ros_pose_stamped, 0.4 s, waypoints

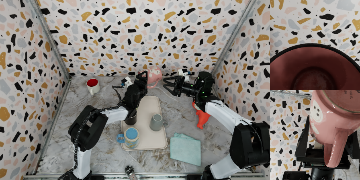R 408 -108 304, 42 90 -10, 10 -15 -98, 50. L 486 -9 262, 92 -40 5, -3 6 100, 87. Camera -120 64 882, 64 -2 -77, -1 -100 1
right_pose: {position: {x: 0.4083, y: -0.1077, z: 0.3038}, orientation: {x: -0.734, y: 0.102, z: -0.198, w: 0.642}}
right_gripper: {position: 0.0498}
left_pose: {position: {x: 0.4861, y: -0.0089, z: 0.2620}, orientation: {x: 0.568, y: 0.388, z: 0.385, w: 0.615}}
left_gripper: {position: 0.0874}

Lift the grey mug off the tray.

right_pose: {position: {x: 0.3873, y: -0.1425, z: 0.2790}, orientation: {x: -0.760, y: 0.045, z: -0.204, w: 0.615}}
left_pose: {position: {x: 0.4941, y: 0.0298, z: 0.2652}, orientation: {x: 0.674, y: 0.289, z: 0.409, w: 0.544}}
left_gripper: {position: 0.0456}
